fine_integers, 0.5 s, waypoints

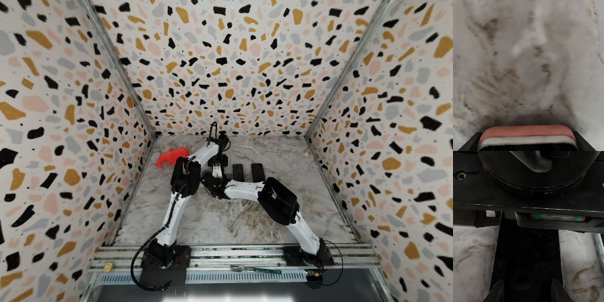R 388 96 37, 80 1 -60, 3 -100 1, 42. L 475 97 14, 15 0 -99, 0 -100 0, 74. Camera -54 61 794, 64 -2 -77, -1 -100 1
38780,9590,3697,28103,457,14029,4214,47499,9664,1371,-31322,49,-2401,7428

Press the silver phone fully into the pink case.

37422,8583,-1,28233,1228,12487,4182,47498,9671,1372,-31322,52,-2390,5620
